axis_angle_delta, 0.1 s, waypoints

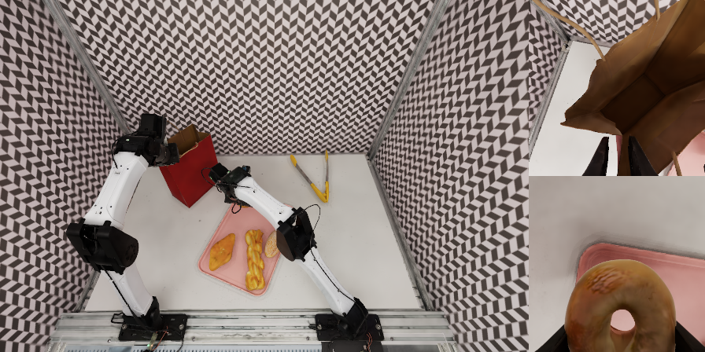R 423 35 85, 41 -11 -91, -21 -98 3, 76. L 479 294 268, 60 17 -78, 23 -97 -3, 17. Camera -104 -58 878, 63 1 -78, 0 -100 -2

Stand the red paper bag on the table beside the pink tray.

right position: -0.2 0.5 0.7; rotation: 0.89 -0.24 0.39 0.5; gripper: 7.1
left rotation: 0.19 -0.84 0.50 0.4; gripper: 1.7
